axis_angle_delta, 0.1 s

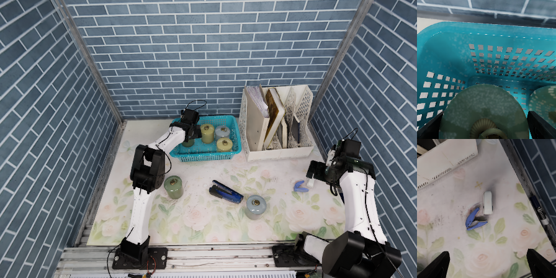R 244 -415 173, 37 -17 -91, -42 -91 0, 90. L 569 151 79, 62 11 -78, 16 -99 -1, 89. Camera -125 29 883, 63 1 -78, -1 -100 -2

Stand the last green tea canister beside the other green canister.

right position: 0.0 0.0 0.0
left position: -0.1 0.0 -0.8; rotation: -0.73 0.60 -0.33 0.5; gripper: 9.0
